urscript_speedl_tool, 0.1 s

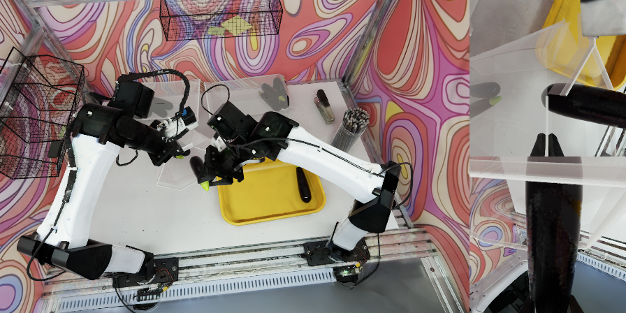R -89 586 271, -65 73 -19, 75 66 -6, 26. L -165 571 352, 42 87 25, 52 -1 -85, 1. Camera 865, -2 86 50, 100 3 0

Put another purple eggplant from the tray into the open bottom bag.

speedl(in_tool([0.032, 0.009, 0.012, -0.04, 0.02, -0.03]), a=5) # right
rq_move(226) # right
speedl(in_tool([0.000, 0.000, 0.000, 0.00, 0.00, 0.00]), a=5) # left
rq_move(255) # left
